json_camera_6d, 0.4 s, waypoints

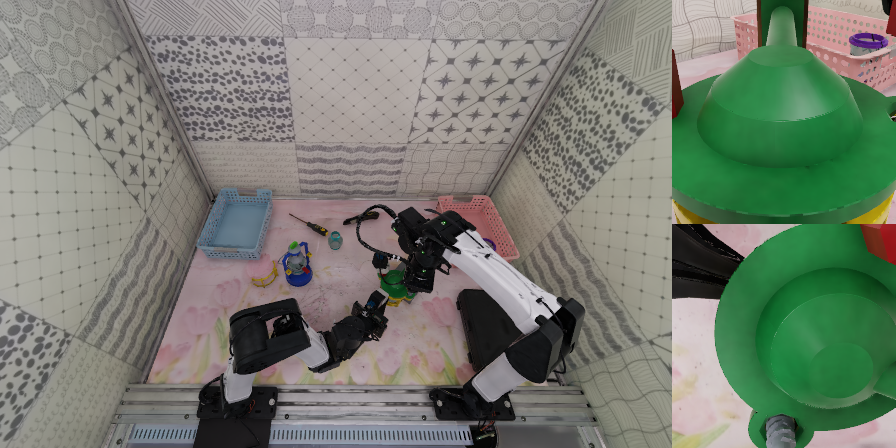R 202 161 750, -2 62 79, 31 -75 59, 22. L 140 215 812, 66 -51 55, 75 52 -41, 4. Camera 886, 1 -63 -77
{"right": {"position": [0.202, 0.161, 0.750], "rotation": [-0.952, -0.252, 0.175, 0.306, -0.746, 0.592], "gripper": 0.022}, "left": {"position": [0.140, 0.215, 0.812], "rotation": [0.074, -0.684, -0.725, 0.747, 0.520, -0.414], "gripper": 0.004}}

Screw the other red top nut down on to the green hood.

{"right": {"position": [0.201, 0.167, 0.753], "rotation": [-0.957, -0.229, 0.179, 0.290, -0.740, 0.607], "gripper": 0.017}, "left": {"position": [0.140, 0.216, 0.812], "rotation": [0.076, -0.683, -0.726, 0.747, 0.521, -0.412], "gripper": 0.000}}
